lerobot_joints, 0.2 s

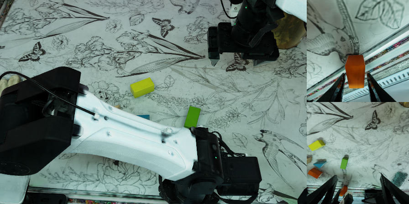R joints 31 98 93 -77 5 28, 301 -141 186, 17 0 -99, 4 -100 0, 89. L joints -86 114 77 -55 0 -48, 26 -48 29, -1 1 -100, -61 -79 -1, 47. Camera -158 12 701, 55 3 -83, 6 -100 1
{"right_j1.pos": 31.3, "right_j2.pos": 98.3, "right_j3.pos": 93.2, "right_j4.pos": -76.5, "right_j5.pos": 5.4, "right_j6.pos": 28.3, "right_grip.pos": 94, "left_j1.pos": -86.0, "left_j2.pos": 113.8, "left_j3.pos": 77.2, "left_j4.pos": -54.5, "left_j5.pos": 0.2, "left_j6.pos": -48.2, "left_grip.pos": 50}

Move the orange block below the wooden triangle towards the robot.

{"right_j1.pos": 31.3, "right_j2.pos": 98.3, "right_j3.pos": 93.2, "right_j4.pos": -76.5, "right_j5.pos": 5.4, "right_j6.pos": 28.3, "right_grip.pos": 93, "left_j1.pos": -85.3, "left_j2.pos": 114.6, "left_j3.pos": 77.3, "left_j4.pos": -53.7, "left_j5.pos": 0.2, "left_j6.pos": -47.9, "left_grip.pos": 49}
